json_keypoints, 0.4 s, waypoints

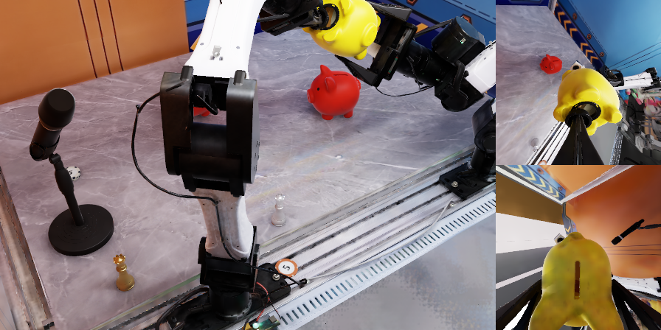R 174 -51 311, 33 81 49, -10 55 -83, 94. L 185 30 352, 14 -79 -60, -65 -53 55, 1. Camera -416 520 712, 64 -39 -66, -52 -86 0
{"right": {"points": [133.8, -147.9, 252.2, 179.3, -82.5, 358.5, 167.7, -20.0, 264.0]}, "left": {"points": [167.7, 124.7, 423.5, 178.2, 24.5, 357.5, 191.8, 35.6, 346.1]}}

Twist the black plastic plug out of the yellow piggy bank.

{"right": {"points": [134.0, -146.9, 250.3, 179.6, -69.7, 338.0, 171.5, -30.2, 277.0]}, "left": {"points": [161.7, 132.4, 433.1, 175.1, 31.9, 368.2, 188.5, 42.4, 357.7]}}
